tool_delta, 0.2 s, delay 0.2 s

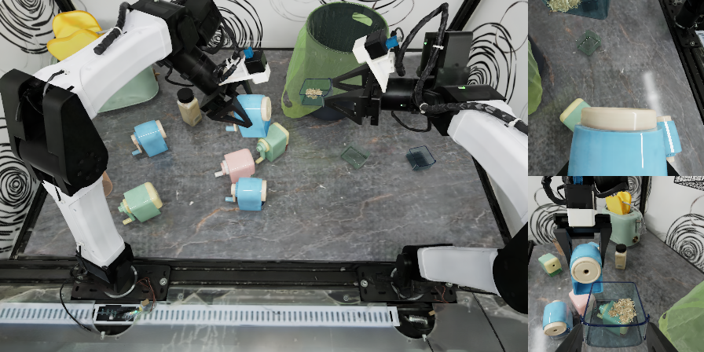R 135 438 431, -91 28 32, 35 5 94, 53. L -32 498 433, 68 71 -18, -17 -10 -98, 57. Camera 703, 0 87 49, 100 0 0

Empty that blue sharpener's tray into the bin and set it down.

R538539485494499517496 L485503483516502490484
